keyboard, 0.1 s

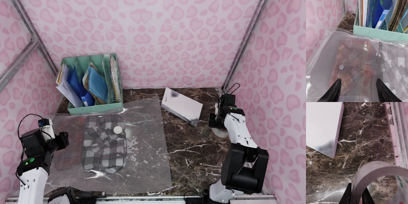R 326 760 487, 7 91 41, 98 1 -18, 16. L -450 719 392, -14 60 79, 96 -11 25, 58. Camera 889, 0 77 64, 100 1 0

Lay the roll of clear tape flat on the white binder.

R> a18 f2 w20 q1 x16 L> a21 f4 s19 q2 j1 x1
